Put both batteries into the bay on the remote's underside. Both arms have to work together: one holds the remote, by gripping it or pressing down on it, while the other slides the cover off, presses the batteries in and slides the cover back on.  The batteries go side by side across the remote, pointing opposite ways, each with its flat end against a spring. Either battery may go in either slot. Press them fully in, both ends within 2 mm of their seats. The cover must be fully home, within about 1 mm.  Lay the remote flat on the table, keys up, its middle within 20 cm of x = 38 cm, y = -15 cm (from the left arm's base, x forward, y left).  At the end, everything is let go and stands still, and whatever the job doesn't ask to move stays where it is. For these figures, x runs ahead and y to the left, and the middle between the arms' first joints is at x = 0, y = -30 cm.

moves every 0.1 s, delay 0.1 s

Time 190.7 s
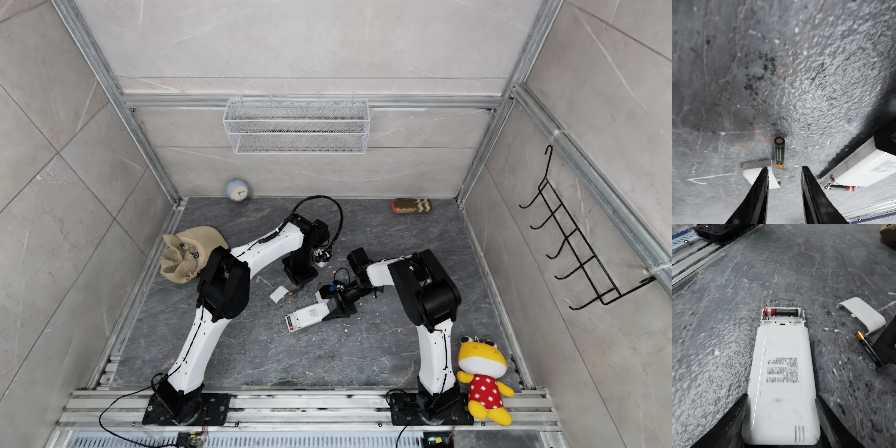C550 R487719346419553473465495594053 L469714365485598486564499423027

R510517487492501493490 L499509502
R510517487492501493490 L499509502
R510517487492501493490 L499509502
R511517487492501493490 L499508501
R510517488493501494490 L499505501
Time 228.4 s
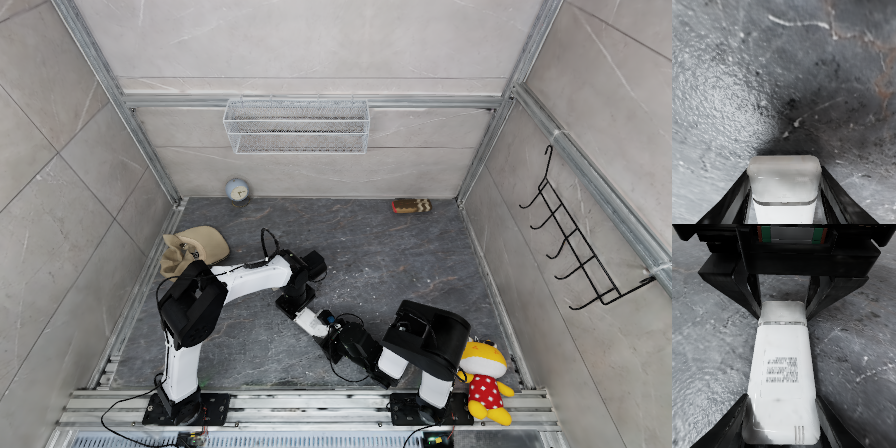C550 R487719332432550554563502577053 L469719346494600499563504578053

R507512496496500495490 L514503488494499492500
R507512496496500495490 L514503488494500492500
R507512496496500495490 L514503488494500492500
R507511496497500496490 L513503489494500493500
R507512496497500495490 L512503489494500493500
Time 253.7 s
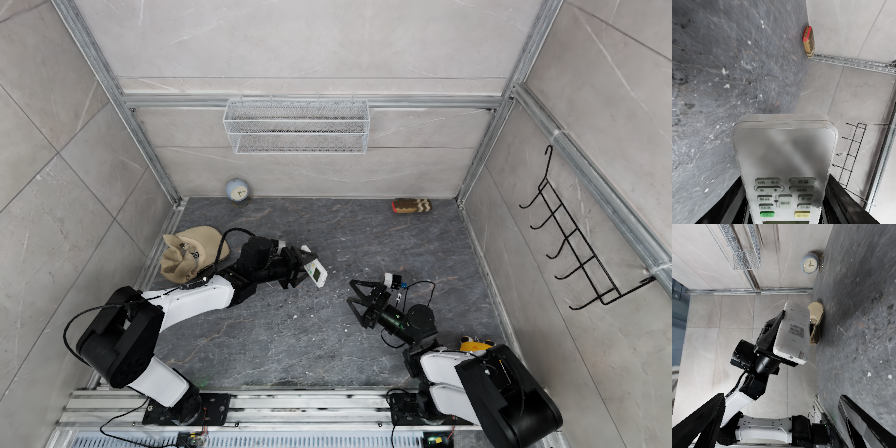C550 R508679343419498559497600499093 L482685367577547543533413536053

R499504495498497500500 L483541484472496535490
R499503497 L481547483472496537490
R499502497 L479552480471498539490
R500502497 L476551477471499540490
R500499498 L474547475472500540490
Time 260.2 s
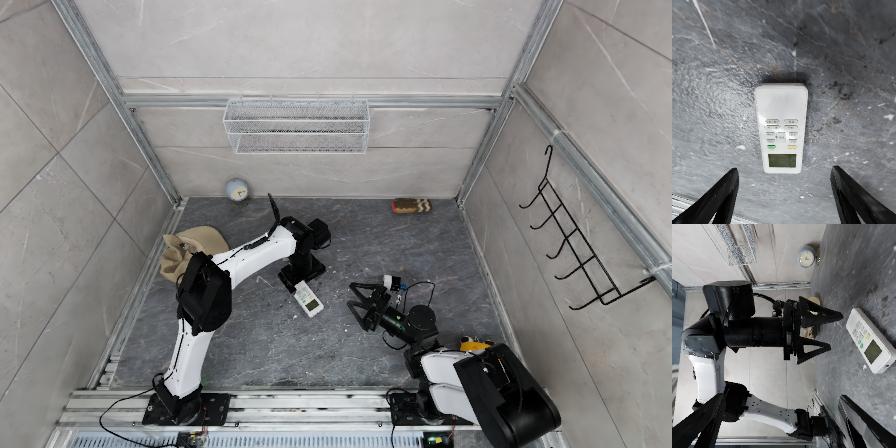C550 R508680341417499556497600497093 L475703360499600496579503562077

L499494500
hold
L499503500
L500503501
L500503501
L500503501
L500503501
L500503500
L500503500
L500503500
L500503500
L499503500
L499503500
L499503500
L499503499
L499503499
L499503499
L499503499
L499503499
L499502500
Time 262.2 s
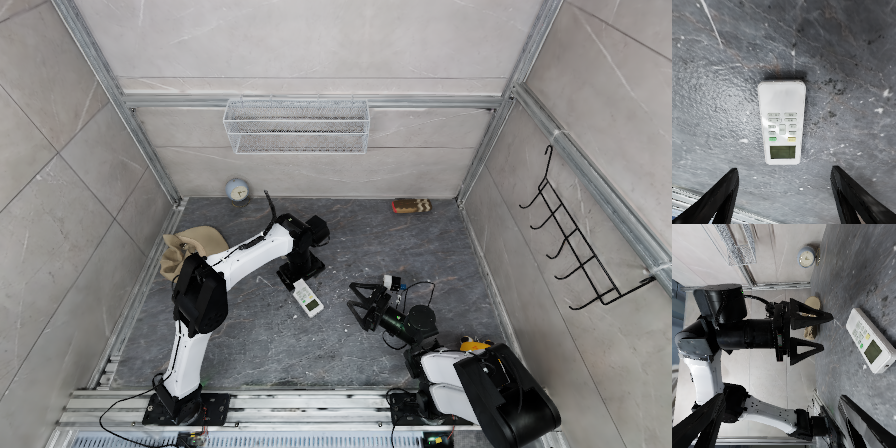C550 R508680341417499556497600497093 L474701360500600497579502562077

hold
hold
hold
hold
hold
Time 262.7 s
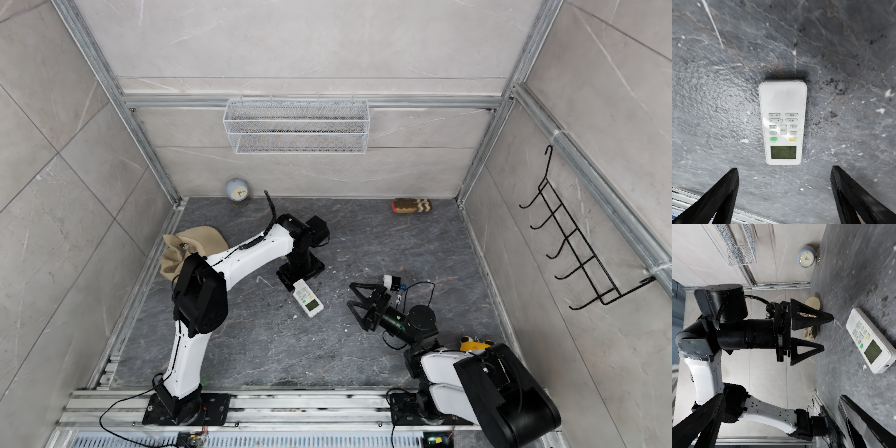C550 R508680341417499556497600497093 L474701359500600497579502562077

done
